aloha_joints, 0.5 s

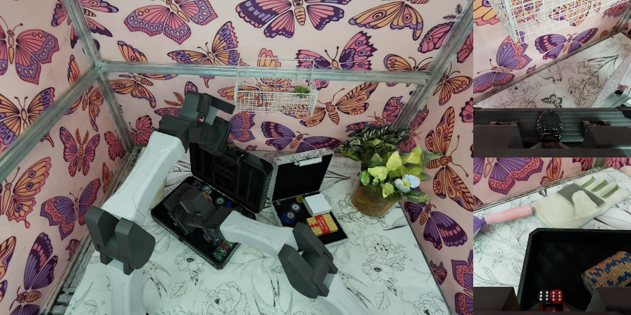R joints 57 142 116 -9 -3 -1, 342 246 44, 40 71 -58, 87 -50 -1, 25. L joints -19 113 126 -53 12 9, 472 117 281, 64 -43 -63, -55 -83 1, 19. Camera -82 47 822, 69 3 -72, 5 -100 2
[-0.325, 1.978, 2.203, -0.927, 0.208, 0.162, 0.25, 1.003, 2.481, 2.019, -0.156, -0.045, -0.016, 0.34]

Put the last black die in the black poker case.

[-0.325, 1.978, 2.203, -0.927, 0.208, 0.162, 0.00, 1.005, 2.240, 1.938, -0.322, -0.036, -0.012, 0.34]
